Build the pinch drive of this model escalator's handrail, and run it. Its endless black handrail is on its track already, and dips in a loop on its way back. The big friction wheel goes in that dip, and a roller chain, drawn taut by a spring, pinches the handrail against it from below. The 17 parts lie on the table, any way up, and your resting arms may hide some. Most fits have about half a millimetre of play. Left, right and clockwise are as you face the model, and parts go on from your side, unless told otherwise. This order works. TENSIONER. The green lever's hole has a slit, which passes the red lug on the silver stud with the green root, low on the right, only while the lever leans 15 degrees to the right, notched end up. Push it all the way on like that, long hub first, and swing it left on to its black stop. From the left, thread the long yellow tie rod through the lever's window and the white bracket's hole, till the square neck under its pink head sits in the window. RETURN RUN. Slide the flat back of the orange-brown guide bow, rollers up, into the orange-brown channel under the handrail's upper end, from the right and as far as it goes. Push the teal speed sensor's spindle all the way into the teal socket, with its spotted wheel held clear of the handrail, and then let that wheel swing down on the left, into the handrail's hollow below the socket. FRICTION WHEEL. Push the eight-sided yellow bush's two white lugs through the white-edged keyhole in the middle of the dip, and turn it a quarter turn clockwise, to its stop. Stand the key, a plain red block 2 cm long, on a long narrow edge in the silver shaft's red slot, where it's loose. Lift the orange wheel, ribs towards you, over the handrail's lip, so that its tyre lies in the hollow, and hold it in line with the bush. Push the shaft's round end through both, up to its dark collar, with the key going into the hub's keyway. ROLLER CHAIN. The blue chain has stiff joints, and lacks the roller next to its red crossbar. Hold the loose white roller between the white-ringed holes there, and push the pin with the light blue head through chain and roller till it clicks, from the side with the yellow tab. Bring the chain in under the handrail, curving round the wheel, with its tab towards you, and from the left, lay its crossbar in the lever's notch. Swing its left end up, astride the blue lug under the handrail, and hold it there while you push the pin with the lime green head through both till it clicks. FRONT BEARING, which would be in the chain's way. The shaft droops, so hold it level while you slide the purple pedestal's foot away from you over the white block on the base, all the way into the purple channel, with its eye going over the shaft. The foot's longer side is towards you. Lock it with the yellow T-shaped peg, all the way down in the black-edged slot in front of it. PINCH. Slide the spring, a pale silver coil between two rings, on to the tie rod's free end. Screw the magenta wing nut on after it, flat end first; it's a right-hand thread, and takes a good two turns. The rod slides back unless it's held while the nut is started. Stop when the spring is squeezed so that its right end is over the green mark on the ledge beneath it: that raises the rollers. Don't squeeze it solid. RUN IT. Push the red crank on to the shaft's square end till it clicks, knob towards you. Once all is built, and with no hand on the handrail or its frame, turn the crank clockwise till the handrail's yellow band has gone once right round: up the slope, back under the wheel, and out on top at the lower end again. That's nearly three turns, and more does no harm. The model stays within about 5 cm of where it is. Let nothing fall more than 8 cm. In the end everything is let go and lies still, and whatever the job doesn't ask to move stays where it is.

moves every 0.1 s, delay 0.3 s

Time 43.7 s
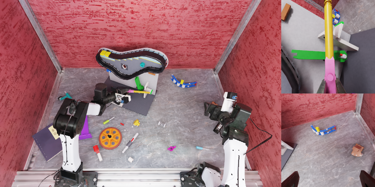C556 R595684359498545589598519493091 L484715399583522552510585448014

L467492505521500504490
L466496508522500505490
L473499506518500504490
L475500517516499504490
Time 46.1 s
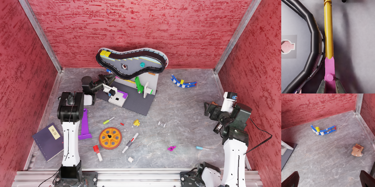C556 R595684359498545589598519493091 L463714427580501559498600501014

L500503502
L500502502
hold
hold
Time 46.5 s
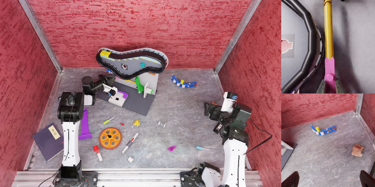C556 R595684359498545589598519493091 L463715427580501560498600500014

hold
hold
hold
L501500499
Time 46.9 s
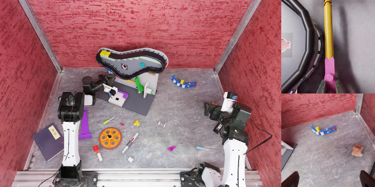C556 R595684359498545589598519493091 L463715428579502561498600499014

L502501499500501500490
L503501498
L503502498501501501490
L503501498
L503501498
L502501498
L502501498
L501501498
